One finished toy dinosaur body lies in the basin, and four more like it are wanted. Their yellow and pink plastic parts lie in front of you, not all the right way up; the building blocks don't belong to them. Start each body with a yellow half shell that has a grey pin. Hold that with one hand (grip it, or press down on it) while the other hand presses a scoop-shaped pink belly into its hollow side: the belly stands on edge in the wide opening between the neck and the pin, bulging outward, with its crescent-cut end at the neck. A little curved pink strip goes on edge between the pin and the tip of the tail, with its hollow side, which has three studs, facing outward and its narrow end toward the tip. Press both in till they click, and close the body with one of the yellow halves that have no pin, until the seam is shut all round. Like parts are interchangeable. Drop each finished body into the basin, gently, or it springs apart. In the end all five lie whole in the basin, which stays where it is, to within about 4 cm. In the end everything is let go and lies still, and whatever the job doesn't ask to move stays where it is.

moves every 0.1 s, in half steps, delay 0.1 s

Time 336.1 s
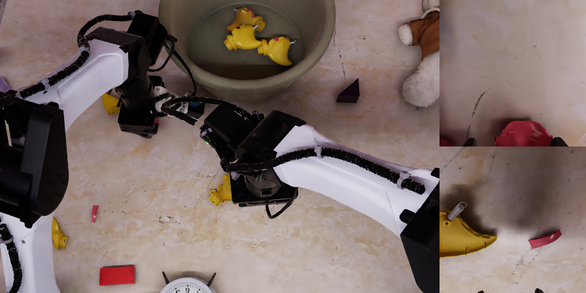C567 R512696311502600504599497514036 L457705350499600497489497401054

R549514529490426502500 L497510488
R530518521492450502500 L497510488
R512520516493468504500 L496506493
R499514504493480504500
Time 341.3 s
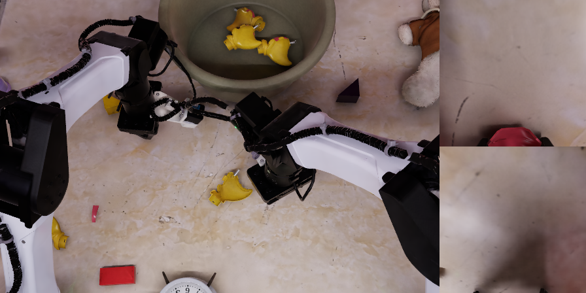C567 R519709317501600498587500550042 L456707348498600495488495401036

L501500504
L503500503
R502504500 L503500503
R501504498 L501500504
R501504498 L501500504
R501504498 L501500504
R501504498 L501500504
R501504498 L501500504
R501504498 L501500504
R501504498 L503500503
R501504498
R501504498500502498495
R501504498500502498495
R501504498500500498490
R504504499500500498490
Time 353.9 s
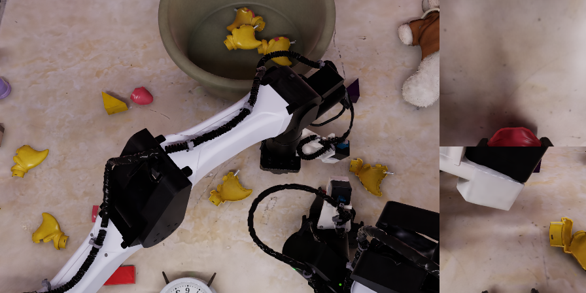C567 R543706314513538591599497487031 L519706329498600496491496400036

L497506511
L497506511
L496506509
L495506505
L498506500
L498506499
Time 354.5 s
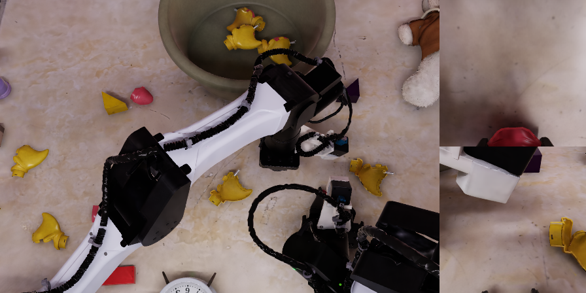C567 R543706314513538591599497487031 L518706330499600497492497400036

L497504497
L497504497
L497504497
L497502497
hold
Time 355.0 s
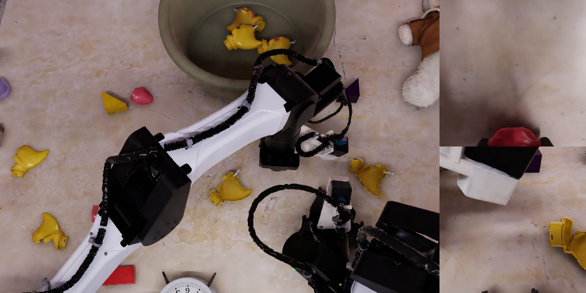C567 R543706314513538591599497487031 L518707330499600497492497400036

hold
hold
L500500498499500502514
L500500498499500502511
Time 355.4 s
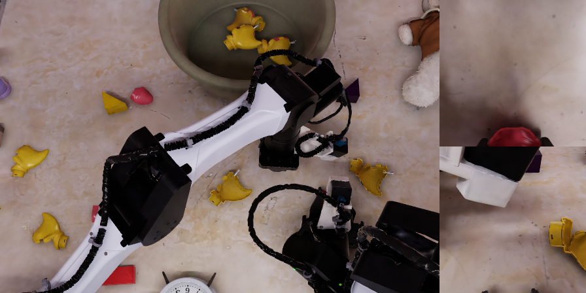C567 R543706314513538591599497487031 L518707330499600497492497400038

L500498500500500502505
L502492501
L503488503
L503490503
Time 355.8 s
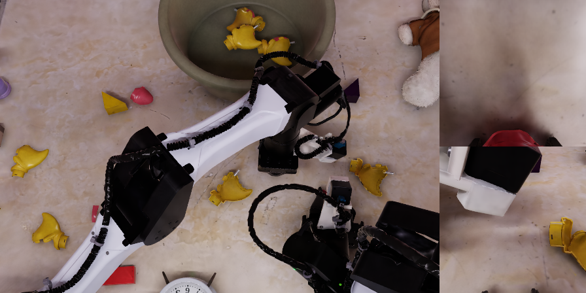C567 R543706314513538591599497487031 L518708330497600496492495400046

L503490503
L483462482496498507500
L463432460488498517500
L490392476503496503500
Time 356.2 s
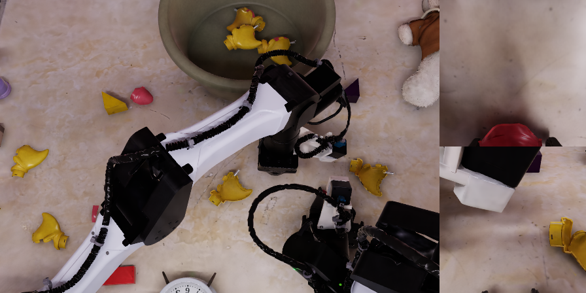C567 R543706314513538591599497487031 L517706329496600495492494400046

L520364499519494487500
L531342500535490475500
L530318497543488465500
L509322485546482462500
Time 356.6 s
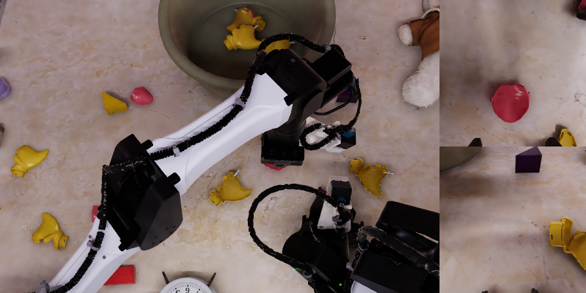C567 R543706314513538591599497487031 L518690328499600502494502400046

L498342484546480460500
L488382484542478461500
L489410490541476459500
L485432491539476457500
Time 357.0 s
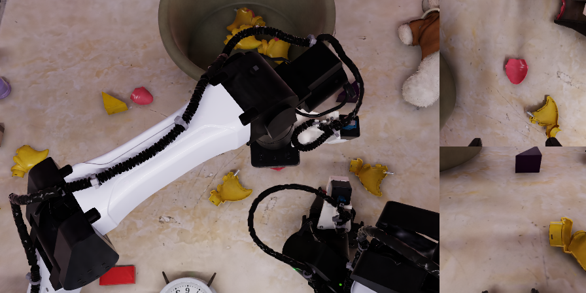C567 R543706314513538591599497487031 L515667322514597521502520402046

L485438491538474455500
L486444493539474451500
L486448495539474449500
L484458496536476448500
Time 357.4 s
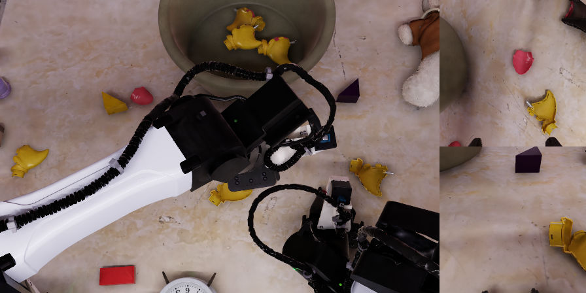C567 R543706314513538591599497487031 L507663316524590536515533407046

L485464500534476446500
L485472500534476446500
L486476501532478447500
L488482501530478447500
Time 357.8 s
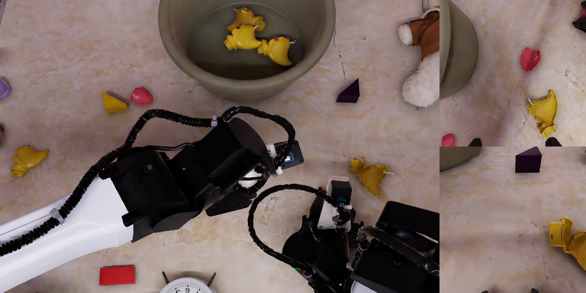C567 R543706314513538591599497487031 L500665312534581549530540413046

L488484503529480445500
L490488502528480446500
L491490504526482446500
L493492506524482449500
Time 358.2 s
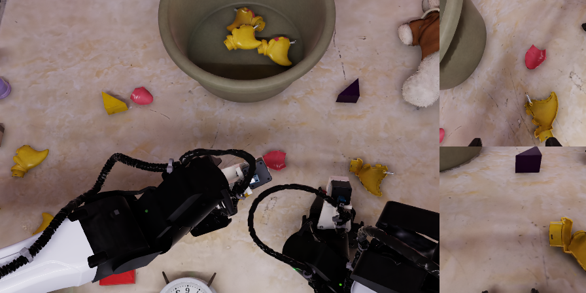C567 R543706314513538591599497487031 L494670309541570558543541420046

L496494507524484449500
L498494507523486451500
L500494508521486451500
L504492507519488454500
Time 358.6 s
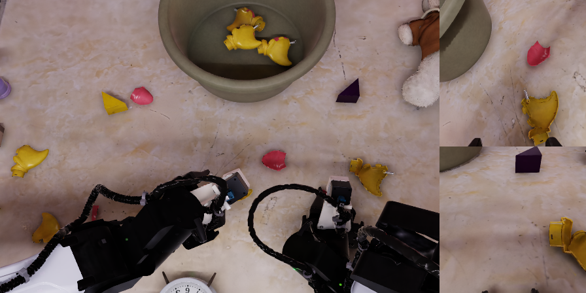C567 R543706314513538591599497487031 L490678308546561565553540425046

L506492507518492456500
L506504509515494463500
L504520509514494472500
L504534509510496481500
